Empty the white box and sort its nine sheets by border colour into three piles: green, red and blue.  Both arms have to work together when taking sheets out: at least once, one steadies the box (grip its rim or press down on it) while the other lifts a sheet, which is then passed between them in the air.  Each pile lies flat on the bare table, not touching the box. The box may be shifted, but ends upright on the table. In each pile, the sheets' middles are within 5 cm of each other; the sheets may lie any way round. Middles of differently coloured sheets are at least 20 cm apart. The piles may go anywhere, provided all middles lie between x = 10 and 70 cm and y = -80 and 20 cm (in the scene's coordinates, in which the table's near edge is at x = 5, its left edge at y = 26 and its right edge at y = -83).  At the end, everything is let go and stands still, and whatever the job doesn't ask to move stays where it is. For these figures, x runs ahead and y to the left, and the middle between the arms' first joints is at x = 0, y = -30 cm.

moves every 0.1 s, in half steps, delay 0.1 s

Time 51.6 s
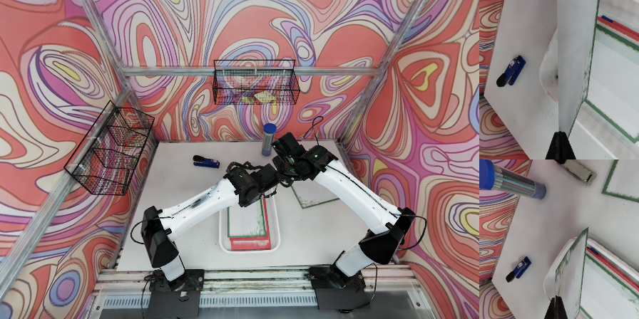C550 R537652366492581558548554431001 L500664350489581558548555431001

R498512506 L504502502
R498510504 L506500502
R499508502 L506498500501502498530
R502508501 L507496499501502498530
R503502499 L495478476499502497539
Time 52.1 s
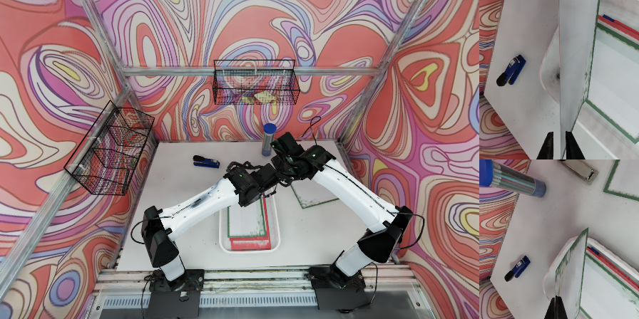C550 R536654367492582557550552431001 L500664350489581558548555432020

R504488495 L478462454498502499521
R503482497 L474460454498500499511
R520486498501504503500 L472472462496490494500
R535488500498506504500 L476494475492478492500
R558492503494508504500 L478522475485468489507
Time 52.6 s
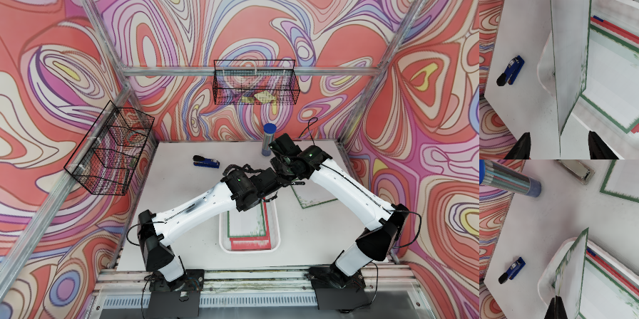C550 R537656368494583555550551430001 L500661344492581558548554431050

R570498499490506504500 L482538471479460487507
R574504494487504505500 L484550467476456485507
R571506491485502505500 L484560465471452486500
R567508489485502505500 L481566464469450487506
R565508490485502505500 L479568463469448487500
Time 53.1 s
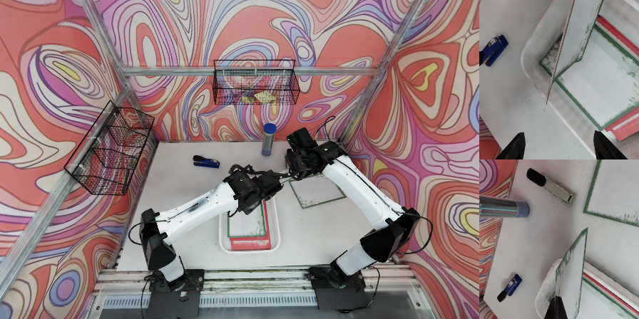C550 R552657371498586551543547423001 L499666341490587549567542439060

R566510489485502505500 L476566464469448487505
R567510489484500506500 L479566463469448487500
R566508489484500506500 L481564464469448485506
R565508490484500506500 L482564464469448485500
R563508490484500506500 L484562465471448486505
